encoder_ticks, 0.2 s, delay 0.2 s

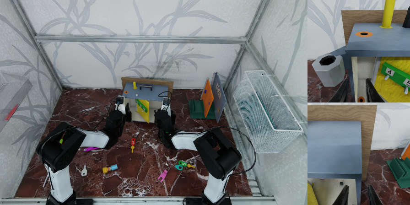R joints 35 101 48 34 40 11, 437 -127 168, 96 -11 -25, -11 -99 1, 27. L joints -33 108 49 51 -27 -4, 460 93 169, 99 -11 -13, -11 -99 -1, 28. Camera -151 -43 902, 65 -2 -76, -1 -100 2
2450,3201,2597,2433,2502,2175,27,1675,3276,2602,2631,1737,2007,28

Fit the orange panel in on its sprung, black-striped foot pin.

2450,3197,2597,2426,2506,2186,28,1679,3273,2599,2635,1744,2007,28
